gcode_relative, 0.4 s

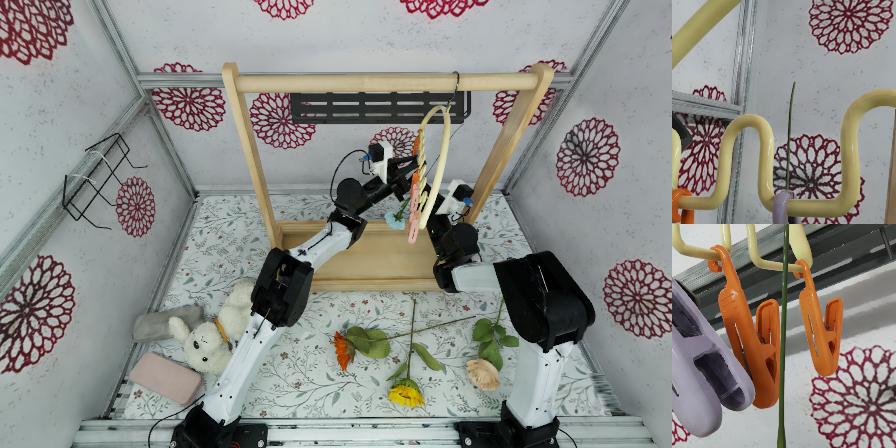R 519 -170 256, 90 25 34, 37 -86 -36, 1. L 522 -143 330, 31 -83 47, -95 -30 9, 22. Camera -59 59 798, 64 -1 -77, -1 -100 0

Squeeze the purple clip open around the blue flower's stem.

T1 G91 G1 X-3.8 Y2.4 Z2.1 A1.0 B-0.7 C-2.0 S0.0
T2 G91 G1 X0.0 Y0.0 Z0.0 A0.1 B-0.2 C0.1 S15.8
